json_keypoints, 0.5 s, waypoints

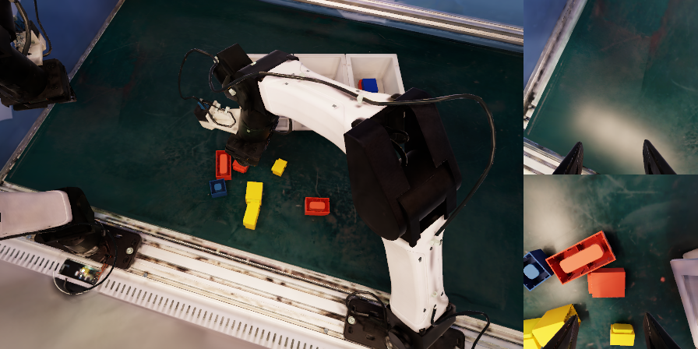R 256 55 67, 3 16 -99, 99 -12 1, 55. L 215 428 151, 30 16 -94, 49 -87 1, 52. Camera -87 -78 699, 42 13 -90, 28 -96 -1
{"right": {"points": [251.8, 35.2, 185.1, 218.2, 59.1, 66.3, 293.0, 50.1, 67.3]}, "left": {"points": [179.4, 408.9, 264.3, 232.9, 396.2, 151.7, 197.1, 459.1, 150.8]}}

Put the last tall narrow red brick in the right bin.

{"right": {"points": [247.8, 38.0, 131.6, 213.8, 62.3, 13.0, 288.5, 54.1, 13.7]}, "left": {"points": [179.8, 408.9, 264.5, 233.0, 396.4, 151.8, 197.5, 459.0, 151.0]}}
